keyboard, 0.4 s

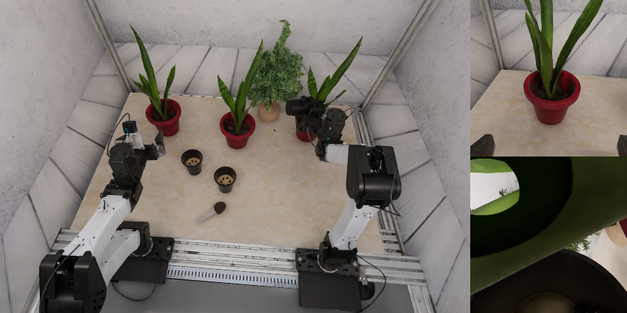R 259 678 670, -37 11 92, -14 98 -17, 71. L -291 658 513, 0 17 98, 100 -4 1, 95. Camera 881, 1 84 55, 100 -1 0

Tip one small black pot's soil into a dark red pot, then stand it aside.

R> d9 r4 w2 k2 e2 j7 x18
